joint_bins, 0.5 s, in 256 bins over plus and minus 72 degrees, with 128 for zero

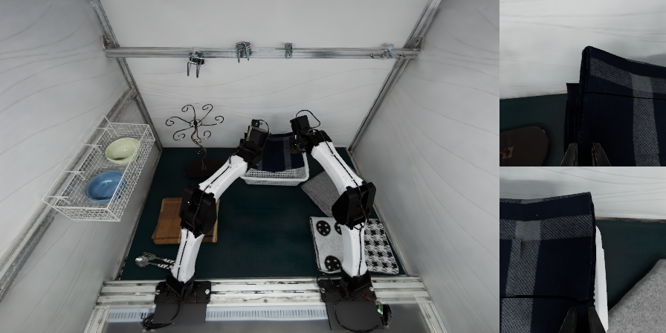R joints 20 125 129 -55 23 11, 546 -178 236, 67 -17 -72, -6 -98 17, 9. L joints -33 125 118 -26 -34 -8, 553 57 250, 88 9 -46, 0 -98 -19, 9. Camera -128 68 893, 64 -1 -77, -1 -100 1

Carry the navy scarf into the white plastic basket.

128 136 114 141 135 125 0 128 143 132 126 124 130 0
